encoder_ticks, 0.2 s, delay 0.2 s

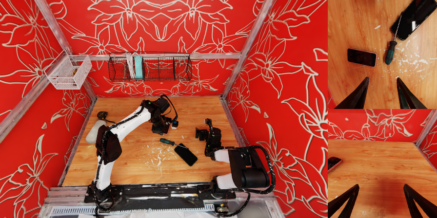R joints 1 82 17 40 -1 -3, 361 -295 81, 91 3 -41, 5 -100 3, 93. L joints -42 120 113 -72 7 57, 320 -12 142, 8 -24 -97, -98 16 -12, 57. Camera -131 -14 866, 65 -1 -76, -2 -100 0
2059,2981,2246,2503,2034,2019,93,1570,3409,3337,1232,2125,2699,57

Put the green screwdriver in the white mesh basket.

2059,2981,2246,2503,2034,2019,93,1526,3540,3463,1144,2122,2738,56
